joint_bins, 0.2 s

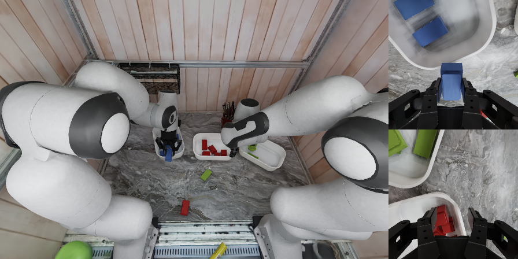R joints -14 -7 38 -157 13 149 73, 357 -152 108, -4 3 -100, -96 28 5, 48. L joints -8 0 -10 -146 -4 127 -52, 342 179 118, -33 6 -94, -16 -99 0, 29. Camera -125 58 879, 63 -1 -77, -1 -100 0

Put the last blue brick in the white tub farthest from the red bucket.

147 126 129 126 138 127 75 145 136 151 137 156 127 120 119 1
